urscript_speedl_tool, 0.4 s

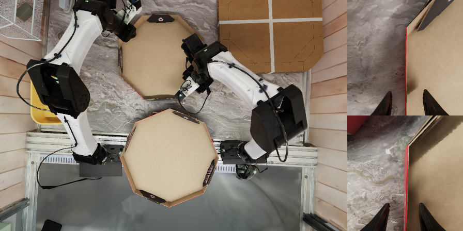R 77 714 139, -14 98 -17, -73 2 68, 44. L -185 708 363, 22 94 25, 74 1 -67, 43. Camera 739, 0 100 2, 100 0 0

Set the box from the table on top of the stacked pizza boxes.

speedl(in_tool([0.001, 0.000, 0.001, 0.00, 0.00, 0.00]), a=5) # right
rq_move(134) # right
speedl(in_tool([0.001, 0.001, 0.000, 0.00, 0.00, -0.01]), a=5) # left
rq_move(135) # left
